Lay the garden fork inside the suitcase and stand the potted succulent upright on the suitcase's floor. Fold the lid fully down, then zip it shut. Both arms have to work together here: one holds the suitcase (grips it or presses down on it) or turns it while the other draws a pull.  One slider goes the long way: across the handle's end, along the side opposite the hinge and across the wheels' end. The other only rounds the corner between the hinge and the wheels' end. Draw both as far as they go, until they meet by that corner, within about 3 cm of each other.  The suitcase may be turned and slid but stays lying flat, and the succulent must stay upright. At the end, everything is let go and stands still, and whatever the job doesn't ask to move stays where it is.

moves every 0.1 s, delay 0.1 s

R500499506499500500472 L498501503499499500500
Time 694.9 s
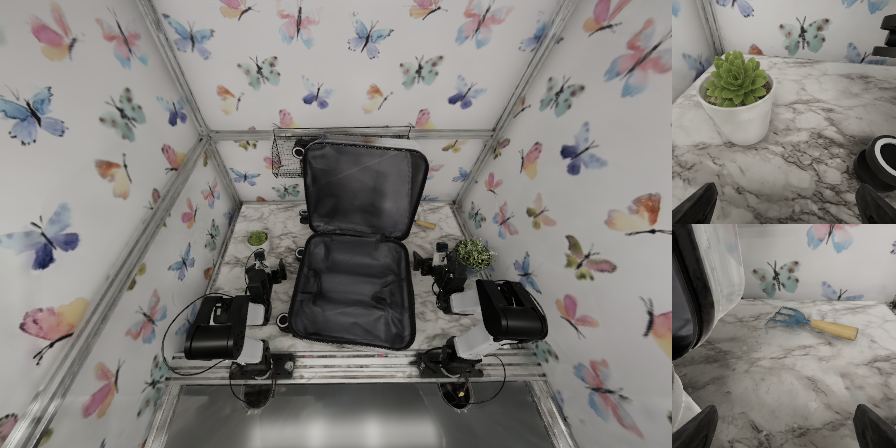C551 R585699376489526596599504510094 L429701367489533594599496513095

R500498512499499499472 L496501506498499500500
R502494526498498498484 L491501513495497499500
R503491538497497496500 L486501519493495499500
R501494535496496496500 L486502516492494499500
R501497534494495496500 L485506513490493499500
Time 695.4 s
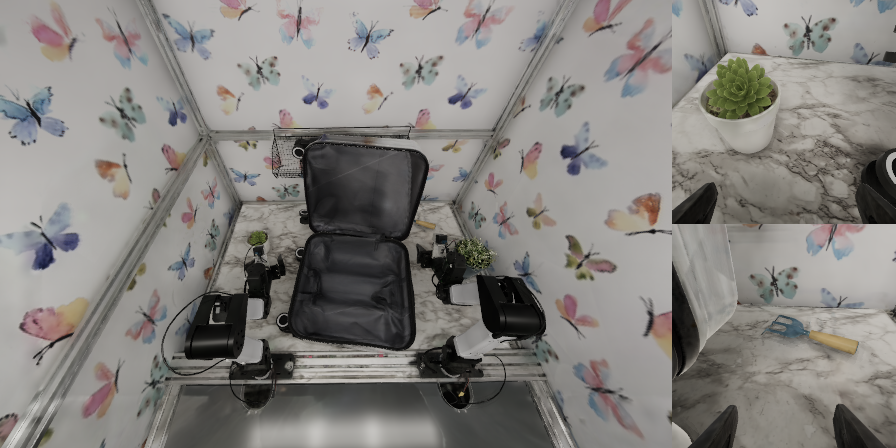C551 R586695385489526596599502511067 L427700371487535593599496515095

R500501533492494496500 L484510509488492499500
R501499538491494495500 L480509511487490500500
R503496540491493494500 L480508511487489500500
R505495538490492493500 L480509510487489499500
R506497536488491493500 L481510508487489499500
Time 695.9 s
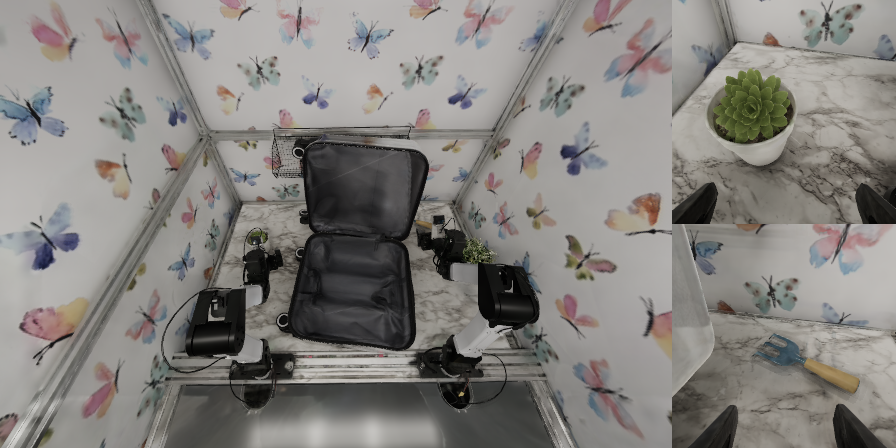C551 R588690401486531594599497515067 L423700378481545587597498522095

R509498533486489493500 L481512507487489499500
R510499531485487492500 L482512507488489499500
R508502523485488493500 L484511505490490499500
R511504517483486492500 L486509503492491499500
R514505513481484492500 L488508502494492499500
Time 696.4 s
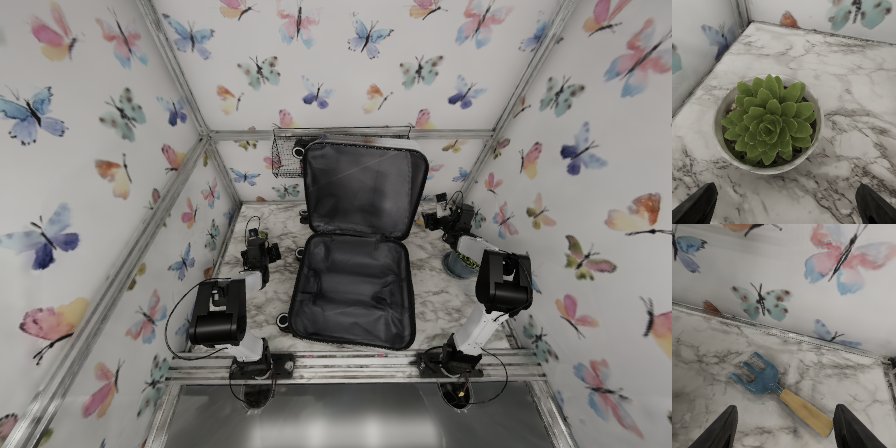C551 R595683417482541589596489525067 L419702382474556579595499531095

R518508508480481492500 L490505501496494499500
R521513500479481492500 L491504500497495500500
R517530491477481492500 L492502499499496500500
R511543488475481492500 L493500500499496501500
R502555489476484492500 L493500501500496501500
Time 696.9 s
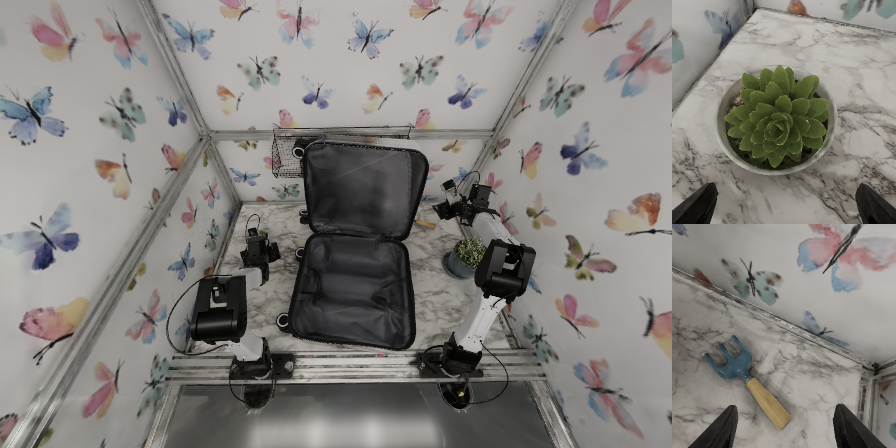C551 R607681424476559577589482541067 L417704382473559576594500534095

R496559491478486492500 L494500501500497501500
R493553491481490493500 L495499501
R493543496486493493500 L496498501
R492533499490495493500 L498498501
R492526502493496494500
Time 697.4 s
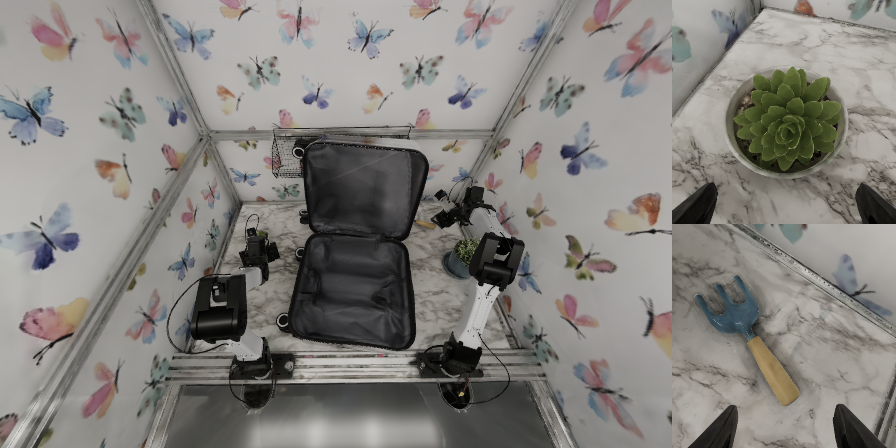C551 R609699422474576559582485555067 L416704382470559575593501537095

R493522502494498495500
R495519503495498496500
R495517502495499497500
R496512501496499498500
R495512501496499498500
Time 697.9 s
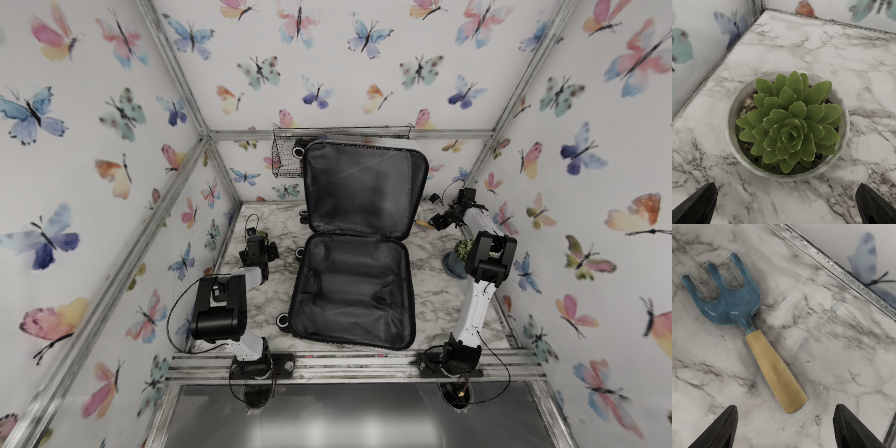C551 R608706424478581555580483557067 L416703383470559575593501537095

R494512501496498498500
R494514502496498498500
R493516501496498498500
R493514500496499499500
R494510499497499500500
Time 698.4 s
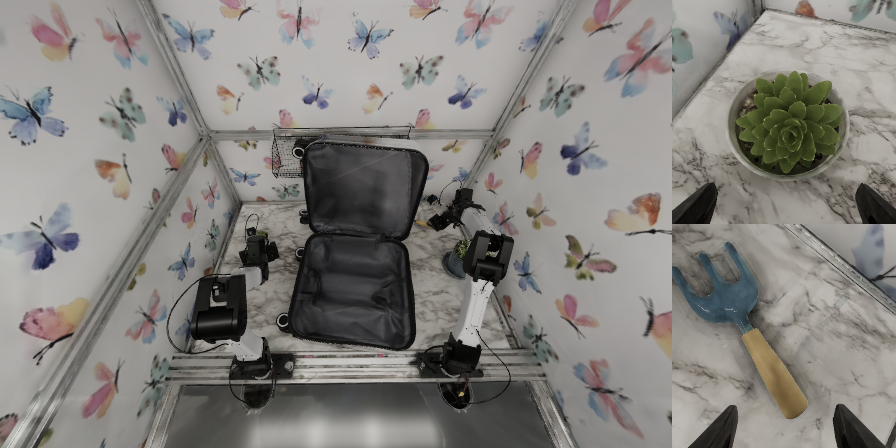C551 R608708424481582553580481558067 L416703383470559575593501537095

R495507500
R495507499
R495507499
R495507499
R495506499
R496505500
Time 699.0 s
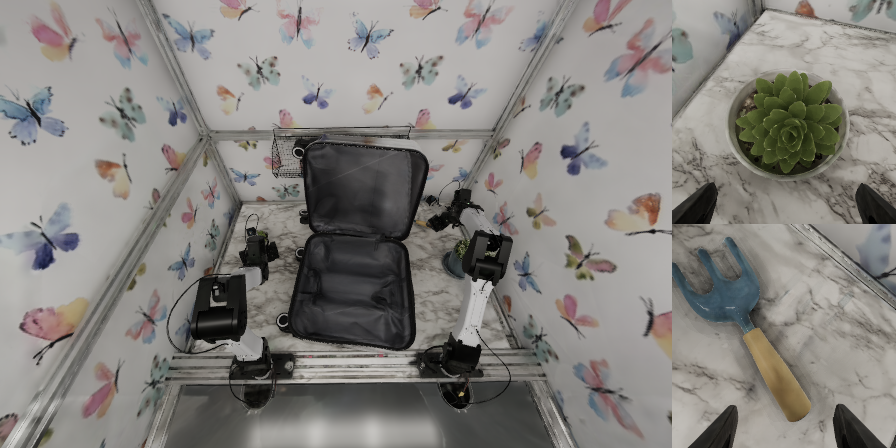C551 R607710424481583552579482558067 L416703383470559575593501537095

R497501500
R500499500
R500498500
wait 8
R499505502498499499500 L499504503
R498512503496499498500 L497506507
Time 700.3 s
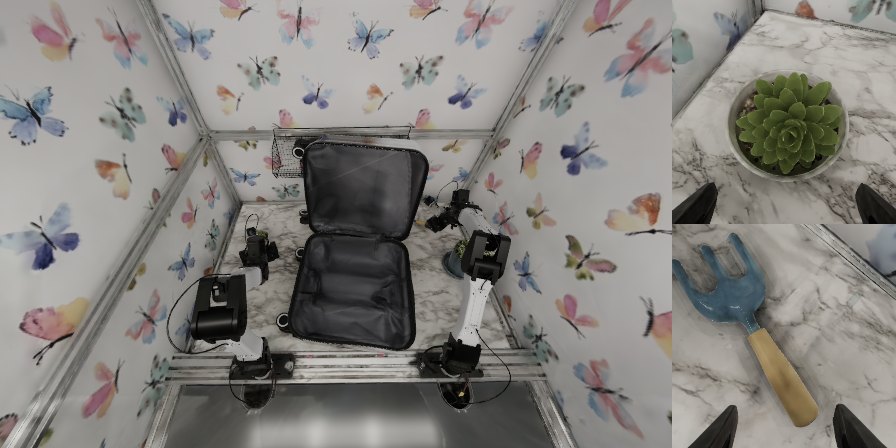C551 R606710424480584551579483559067 L416703383470559575593501537095

R496524507494498496500 L493512515
R493537506491498496500 L489514523
R492541505491498496500 L487510530
R494536504493499497500 L489504531504500501500
R497525502496500498500 L492498526505501501500
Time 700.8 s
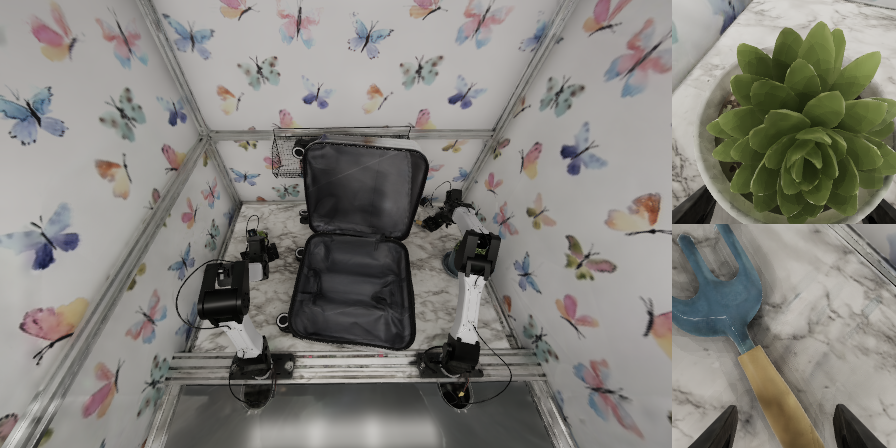C551 R604720428481587546577485562067 L413713388470563572592501538095

R500514502 L493496523504501501500
R501509502 L493497519503501501500
R501510503 L493498518503501501500
R501511503 L494499515
R500512502 L494499513
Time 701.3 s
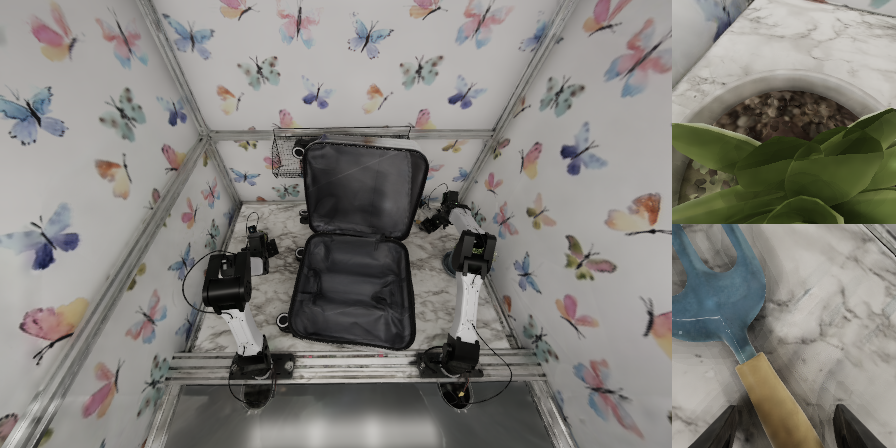C551 R604721429481587545577484562067 L411715393470561573593500538095

R500512501 L495497511
R500513500 L495496512
R500513500 L495497513
R499513500 L494497513
R500513499498500499491 L495497510501500501491
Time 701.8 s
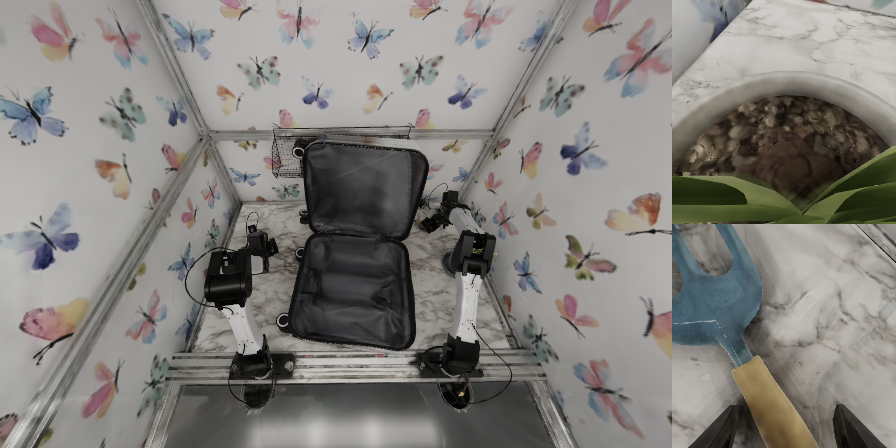C551 R604721430481587546577484562067 L410717396470560574593500538095

R500513499498500499491 L496497506501500501491
R500512499498500499482 L497496505501500501482
R501512498498501499482 L497496504501500501482
R501511498498501499482 L497496504501500501482
R501510497498501499482 L497497504501500501482
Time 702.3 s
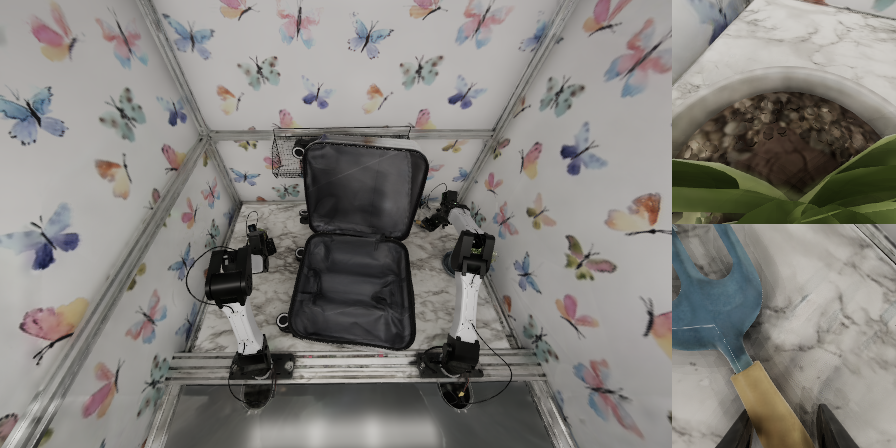C551 R603722431482587547577483562039 L410717397470560574593499538079

R500510496497500500482 L497497504500500501491
R500509494496500500482 L498497503500500501491
R500509495497500500483 L499497502500501501491
R500508495497500500491 L500497501
R500508495497500500491 L500497501
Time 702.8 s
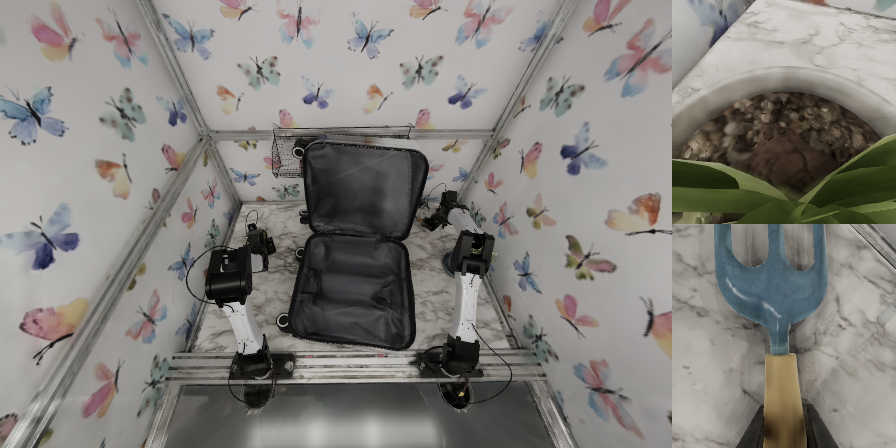C551 R603722431483587547577482562026 L409717398470560574593501537079

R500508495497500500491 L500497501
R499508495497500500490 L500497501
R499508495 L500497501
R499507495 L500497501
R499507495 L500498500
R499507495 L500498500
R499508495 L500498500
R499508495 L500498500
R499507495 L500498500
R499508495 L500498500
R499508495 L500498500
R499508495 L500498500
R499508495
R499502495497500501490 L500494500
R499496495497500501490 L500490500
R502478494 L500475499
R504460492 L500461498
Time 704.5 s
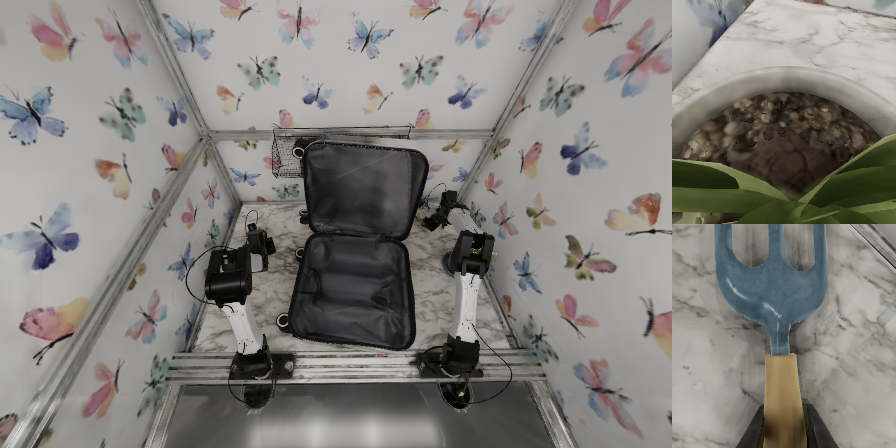C551 R603722431482587546577483562026 L409716397470561573593501537079

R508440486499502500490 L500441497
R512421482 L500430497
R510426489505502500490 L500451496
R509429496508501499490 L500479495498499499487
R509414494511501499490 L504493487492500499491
